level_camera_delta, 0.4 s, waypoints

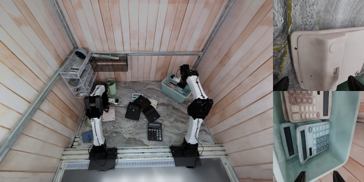R 422 681 627, 30 87 39, 60 -49 63, 38. L -274 847 484, 4 96 -27, 13 -27 -95, 86. Camera 893, 0 78 63, 100 0 0

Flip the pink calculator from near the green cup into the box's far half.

R500500500500500500501 L500521498501500500501
